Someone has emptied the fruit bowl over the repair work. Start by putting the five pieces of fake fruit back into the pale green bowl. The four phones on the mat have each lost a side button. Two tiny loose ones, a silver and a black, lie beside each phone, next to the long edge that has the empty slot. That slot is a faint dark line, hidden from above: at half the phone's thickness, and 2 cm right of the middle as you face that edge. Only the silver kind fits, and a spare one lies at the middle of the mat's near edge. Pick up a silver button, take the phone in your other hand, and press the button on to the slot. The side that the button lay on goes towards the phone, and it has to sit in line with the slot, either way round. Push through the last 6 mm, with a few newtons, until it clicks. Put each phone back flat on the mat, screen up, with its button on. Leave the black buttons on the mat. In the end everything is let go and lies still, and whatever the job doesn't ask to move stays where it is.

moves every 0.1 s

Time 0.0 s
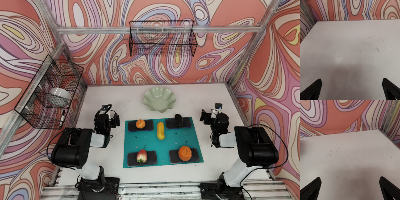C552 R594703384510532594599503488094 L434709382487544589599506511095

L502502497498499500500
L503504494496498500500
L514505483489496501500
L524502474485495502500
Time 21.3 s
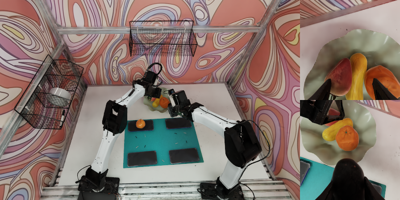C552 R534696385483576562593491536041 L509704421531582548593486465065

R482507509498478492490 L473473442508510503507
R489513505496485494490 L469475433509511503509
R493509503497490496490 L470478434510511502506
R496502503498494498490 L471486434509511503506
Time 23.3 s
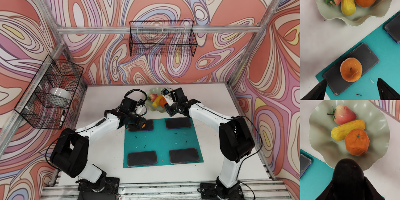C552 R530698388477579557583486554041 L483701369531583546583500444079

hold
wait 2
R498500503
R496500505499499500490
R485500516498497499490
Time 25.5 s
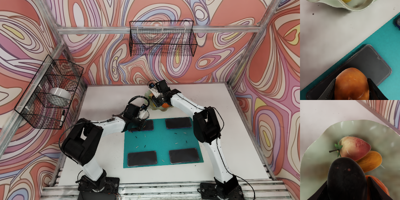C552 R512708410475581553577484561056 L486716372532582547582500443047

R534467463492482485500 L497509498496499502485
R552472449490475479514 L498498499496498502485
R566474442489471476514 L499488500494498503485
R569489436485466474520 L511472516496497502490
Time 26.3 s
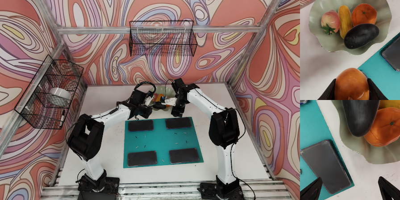C552 R541704385491597521523482595091 L497699385535578551582500443047

R513534456480467485500 L512487520499497501490
R507538463482474488500 L507493513499497501490
R503540468482480489500 L503496509499497501490
R503530473486487492500 L500500505498497501490
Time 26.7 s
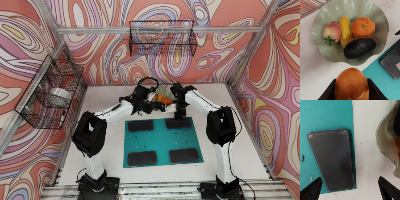C552 R542713380497600508500492600091 L500696389535578552583500444047

R502519477489491494500 L500501503498497501490
R503509481492494495500 L500501503498498501490
R504506483493496496500 L500500503
R504506483493497496500 L500500504
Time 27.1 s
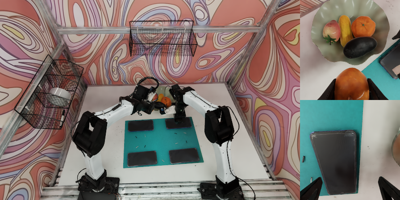C552 R542715379498600505496494600091 L500696389535579551583500444047

R504506483493497496500 L500500504
R504506483493497496500 L500500503
R504506483493498496500 L499501502
R503505485494498496500
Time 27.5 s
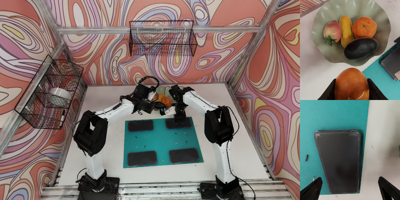C552 R542715377499600503494497600091 L500696390534579551584500445047

R502504489496499497500
R503504493497499498500
R503503496
R502503498
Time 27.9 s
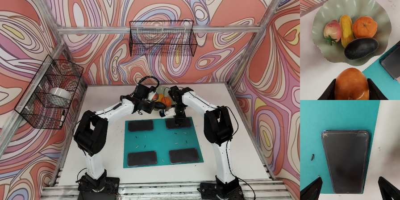C552 R542716375500600500493500600091 L500696390533579551584500445047

R502502499
hold
hold
hold
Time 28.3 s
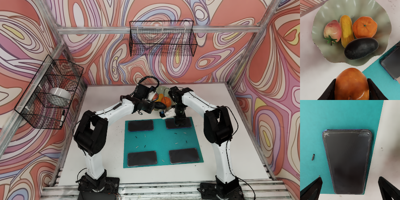C552 R543716375501600499493501600091 L500696390533579551584500445047

hold
L501499502
L502498504
L511490520
L519484534501500499490
L527490549503500498490
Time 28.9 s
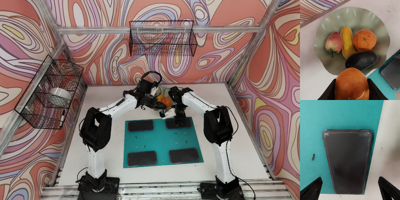C552 R543716375501600499493501600091 L504693396534578552584500445047

L529502552503500498490
L525521545502500498490
L522531539502500498490
L512534523
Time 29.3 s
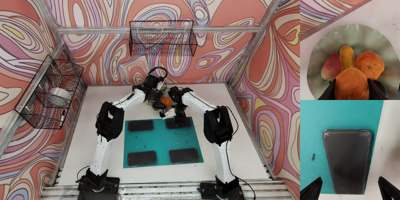C552 R543716375501600499493501600091 L514700413535576554584500445047

L508527516
L503515508502501498490
L500512504
L498511501500500500520
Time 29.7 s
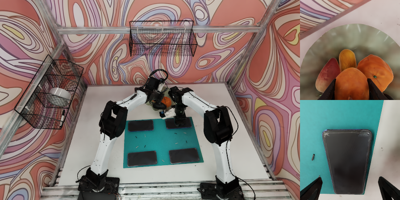C552 R543716375501600499493501600091 L516704416536575556584500445049

L497511500500500500519
L497509499499500500515
L497508498498500501500
L494496494496501502500
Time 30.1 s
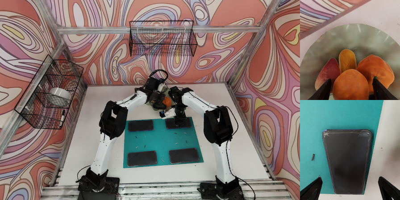C552 R543716375501600499493501600091 L515704416536575555584500445065

L491485490494501503500
L482475476493502506500
L473468463493504508500
L461477444491506511500
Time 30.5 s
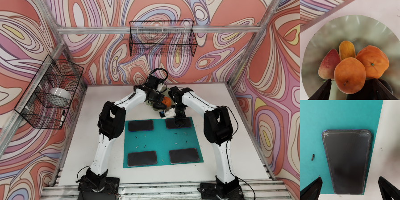C552 R543716375501600499493501600091 L512701409532581549583501444065

L454483432491507512500
L452500426489508513500
L453513425487508515500
L455523423485508516482
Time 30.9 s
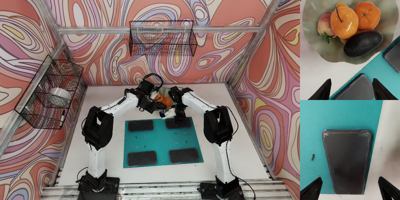C552 R543716375501600499493501600091 L498700388525589537579503439061

L457526421484509516482
L459525419484509515475
L464523417484510515484
L469523418484510514477
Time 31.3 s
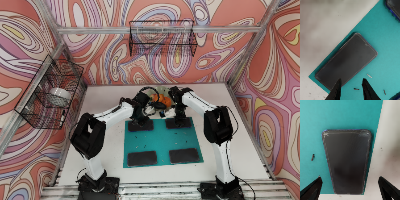C552 R543716375501600499493501600091 L487708364514597521574504433030

L472524419483510514484
L475523427484509512489
L478522434485508511500
L481516447488506509500
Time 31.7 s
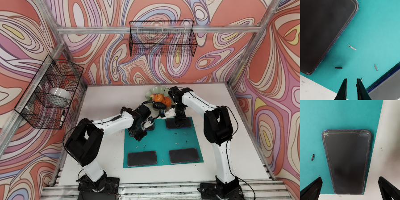C552 R543716375501600499493501600091 L483715345504600506567502425016

L485512456490504507500
L487507469493502505500
L488505476494501504500
L488502482495500503500
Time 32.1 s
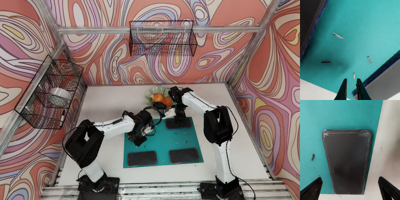C552 R543716375501600499493501600091 L482718339502600502564501423016

L489501483495500503500
L489501484496500503500
L489501484496500503500
L490501484496500503500
L489501484496500503500
L491501487496500502500
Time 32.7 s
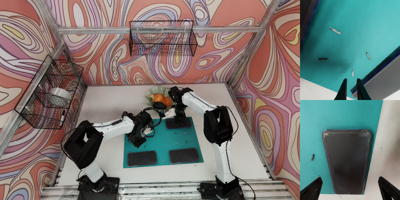C552 R543716375501600499493501600091 L481718337500600501564500423016

L494501492497500502500
L497501496
L499501498
hold
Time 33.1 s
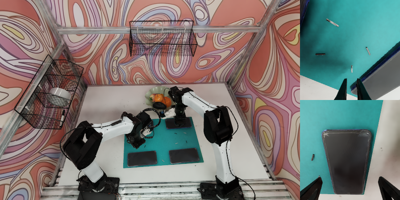C552 R543716375501600499493501600091 L479718335499600499564500423016

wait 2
R500503500 L500504500
R500506499 L500507500
R500511498 L500511499
R500514498 L502513500
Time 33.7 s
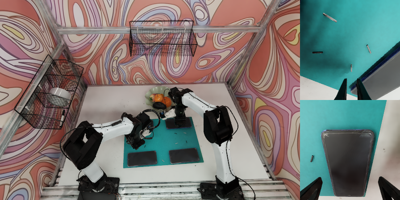C552 R543718374501600499493501600091 L478719334498600498564500423016

R500514499 L503514501
R500511501 L503512502
R500510501 L503511502
R499510502 L503510503
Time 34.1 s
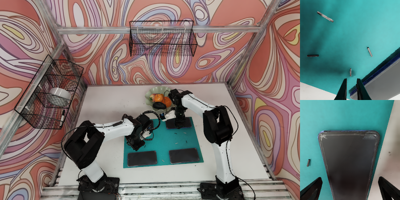C552 R543721374501600499493501600091 L479721334498600499564500423016

R499511501 L502510502
R500510500 L502509502
R500510500 L502508502
R500510499 L502507502
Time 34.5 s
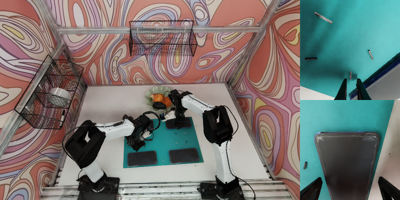C552 R543722374500600500493500600091 L479723334498600499564500423016

R500509499 L502506502
R501509498 L501506501
R501508498 L501505501
R501508498 L501505501
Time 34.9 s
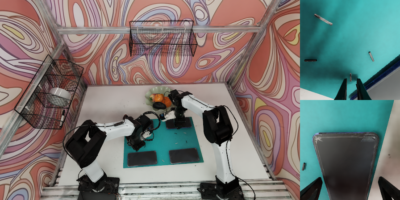C552 R543723374500600501493499600091 L479723334498600499564500423016

R501508498 L501504500
R501508498 L500503500
R501507498
R501506498
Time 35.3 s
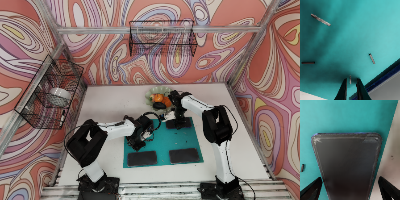C552 R543724374501600500492500600091 L479724334498600499564500423016

R500503499
hold
hold
hold
hold
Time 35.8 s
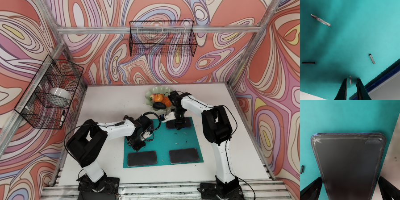C552 R543725374501600499492501600091 L479724334498600499564500423016

R500500501501500500466
R500499501501500500466 L500501501
R500500501500500500482
R500500500500500500482 L500501500
R499495501501500501482
R499491502
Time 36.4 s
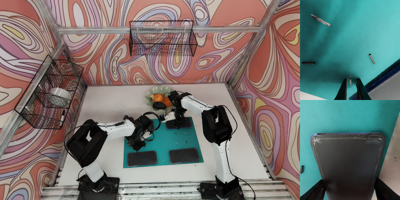C552 R543725374501600499492501600076 L479724334498600499564500423016

R500481499 L500501500500500500484
R501471496499501500490 L500501500500500500484
R496456496498511507490 L499500499
R491444497498521515490 L497498498499500501500
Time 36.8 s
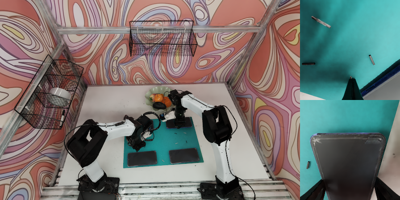C552 R543721373500600497496503600076 L479724334499600499564500423001

R486437496496534525490 L495488495498500502500
R487430496493543531490 L493477493497500503500
R487434498490548534490 L504466499498496498499
R484443500488548536490 L517456509501491493499
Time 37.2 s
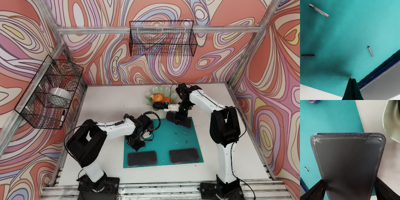C552 R542709373475597495534513593076 L479721333497600496565499424001

R483455497484546536490 L537456519503481485499
R482463494480544536490 L548460522501473481499
R482467496477541536490 L554466523498468479499
R483466500476540537490 L557470524495466478499
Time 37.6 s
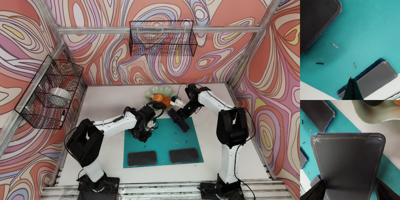C552 R541707371449586492563544564076 L492711341513599499581489442001

R484472502475536536490 L558472524493466478499
R485478502475534535490 L560470526492467477499
R486483502477528532490 L563467528492468476499
R488487501479523529490 L564466529491468476499
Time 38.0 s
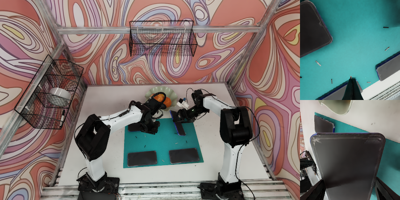C552 R540710368429569491566571523076 L507706349531595499591470472001

R490487504486516524490 L563466529490470476499
R491491505490511519490 L563465529490472476499
R492496505494507515490 L556471526492478478499
R492499504497504512490 L551476522495483481499
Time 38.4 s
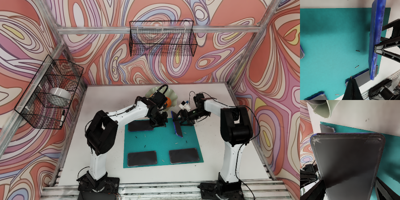C552 R540713368421561493561579506076 L523702358546589501589454501001

R493499503499502511490 L539487513497490487499
R494497503500501510490 L531494508499495491499
R494493503500501510490 L523493504501498493499
R494490502500501510490 L518490504502500493499
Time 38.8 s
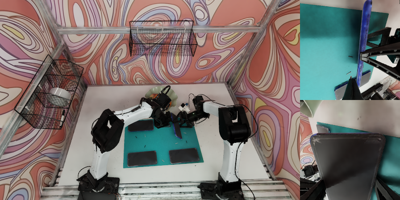C552 R540717368421561492561579504076 L528705359549587501587451509001

R496492501500501508490 L515484505503500493499
R498497500499501505490 L513483505503501493499
R498496500499501505490 L512484505503501494499
R497496500499501505490 L511484504503501494499
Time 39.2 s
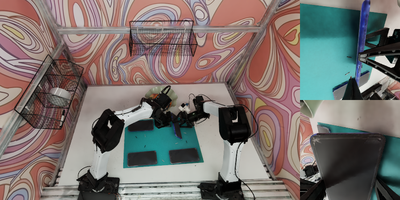C552 R540717368420560493560580504076 L529705359550587501586450510001

R497496500499501505490 L511484505503501494499
R497496500499501505490 L510485504503501495499
R497496500499501505490 L508487503503501496499
R498496500499501505490 L505492501502500498499
